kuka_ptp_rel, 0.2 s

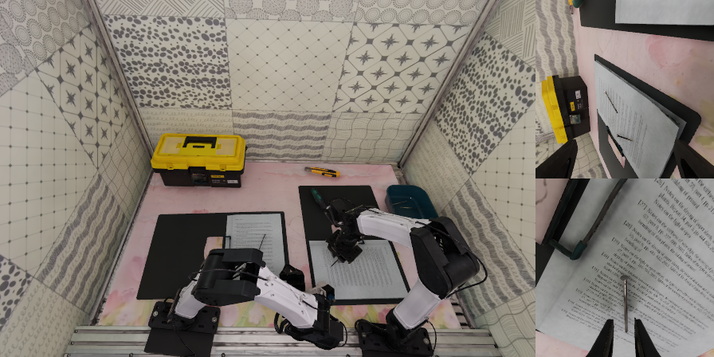R joints 32 95 54 -48 0 76, 229 -163 36, 0 0 -100, -71 -70 0, 20. L joints -95 116 72 -70 -55 -31, 111 7 85, 83 15 -55, -53 -14 -84, 89. Camera -208 67 902, 66 4 -75, 8 -100 3

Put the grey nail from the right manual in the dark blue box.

R: PTP_REL {A1 -0.33, A2 0.84, A3 -0.64, A4 1.46, A5 -0.02, A6 -0.36}
R: GRIP(19.3)
L: GRIP(88.2)
